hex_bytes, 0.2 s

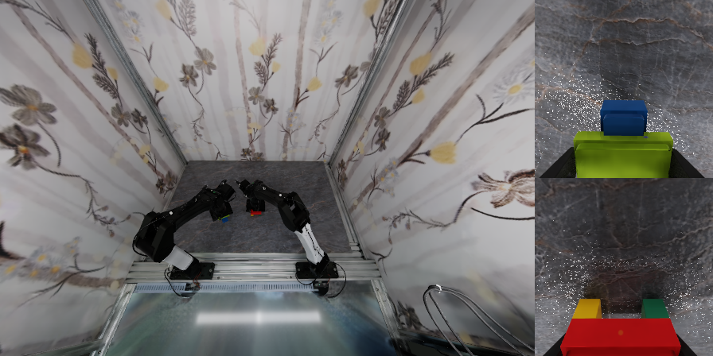R -62 861 438, -2 100 -1, 100 2 2, 63. L -245 814 390, -9 99 14, 89 1 45, 63. Camera 900, 1 78 63, 100 -1 0

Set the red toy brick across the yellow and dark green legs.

8027FE80C7FE7FC7F8C63800800800800800800C6C
